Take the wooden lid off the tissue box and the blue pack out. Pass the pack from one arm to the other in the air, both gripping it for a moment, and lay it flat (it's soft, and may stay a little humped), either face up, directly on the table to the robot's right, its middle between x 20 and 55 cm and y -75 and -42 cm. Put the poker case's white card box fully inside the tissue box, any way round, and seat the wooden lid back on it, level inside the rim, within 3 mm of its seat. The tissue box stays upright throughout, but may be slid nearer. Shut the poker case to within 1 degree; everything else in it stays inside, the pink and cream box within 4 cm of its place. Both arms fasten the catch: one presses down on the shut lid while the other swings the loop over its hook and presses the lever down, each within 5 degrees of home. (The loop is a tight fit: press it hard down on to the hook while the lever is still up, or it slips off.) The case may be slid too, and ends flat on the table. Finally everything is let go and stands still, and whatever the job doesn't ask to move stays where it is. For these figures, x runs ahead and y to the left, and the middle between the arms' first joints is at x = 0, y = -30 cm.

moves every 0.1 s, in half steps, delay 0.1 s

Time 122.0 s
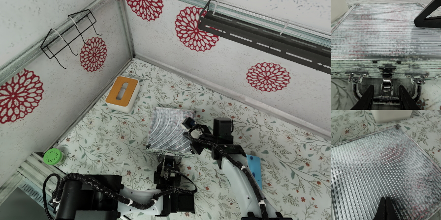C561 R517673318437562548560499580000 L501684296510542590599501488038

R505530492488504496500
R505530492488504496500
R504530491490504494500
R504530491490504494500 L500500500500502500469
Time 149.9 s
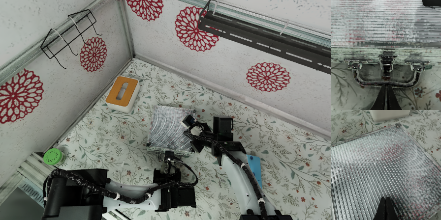C561 R518673320439563547561499580000 L500686293509563577599501487004

R506530494493502497500 L501486506
R506530494493502497500 L502488503
R504530495493502497500 L504490502
R503530493493502497500 L503492501
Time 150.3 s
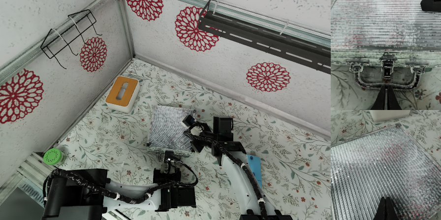C561 R518673320439563547561499580000 L500685294509561579599502487004

R503530493493502497500 L503494501
R506530494493502497500 L504494500
R506530494493502497500 L504494500
R503530493493502497500 L504496500
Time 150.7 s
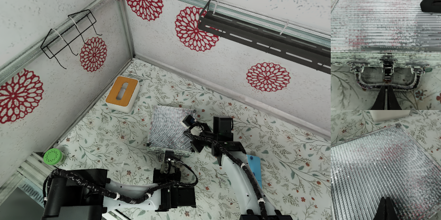C561 R518673320439563547561499580000 L500684294509561579599502487004

R503530493493502497500 L502496499
R503530493493502497500
R506530494493502497500
R506530494493502497500 L501498506
R506530494493502497500 L503498512
R503530493493502497500 L504500519
R503530493493502497500 L505500525
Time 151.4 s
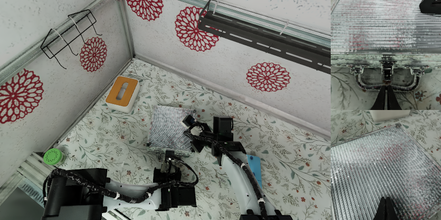C561 R518673320439563547561499580000 L500684295508561579599503487004

R503530493493502497500 L507502524
R506530494493502497500 L506502522
R506530494493502497500 L505504513
R505530492493502497500 L505504509
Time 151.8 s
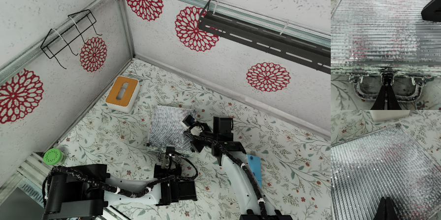C561 R518673320439563547561499580000 L501684298508560579599504487004

R503530493493502497500 L502504508
R503530493493502497500 L501506506497500495500
R503530493493502497500 L501510509
R505530492493502497500 L500514512
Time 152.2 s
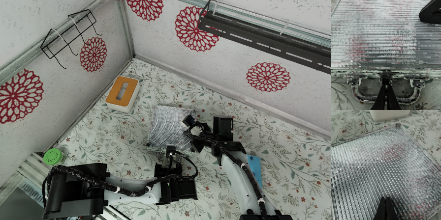C561 R518673320439563547561499580000 L502684299509560579599502486004

R505530492493502497500 L498518513
R505530492493502497500 L497522514
R503530493493502497500 L495524515
R505530492492502498500 L494526517
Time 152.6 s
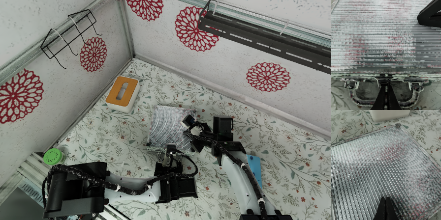C561 R518673320439563548561499580000 L502684300510560580599502486004

R504530491492502498500 L493526516
R503530489490502499500 L494526513496498500500
R502530487490502499500 L492526510494498501500
R503530486490502499500 L492526510494498501500
